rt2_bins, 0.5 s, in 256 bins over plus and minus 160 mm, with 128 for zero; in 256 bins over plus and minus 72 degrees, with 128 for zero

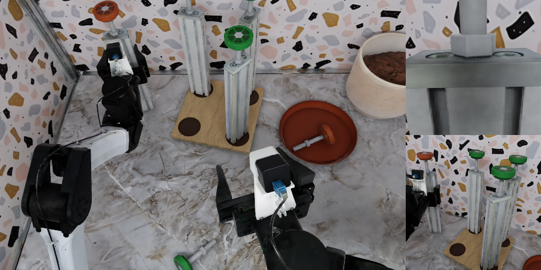R 215 -34 405, 94 32 -11, 32 -95 2, 86. L 614 288 247, 95 26 15, 26 -96 -1, 75. Camera 0 -10 853, 51 10 -85, 6 -100 -8

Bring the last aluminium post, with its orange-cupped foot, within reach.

0 128 128 128 128 128 128 14 122 127 152 128 122 127 199
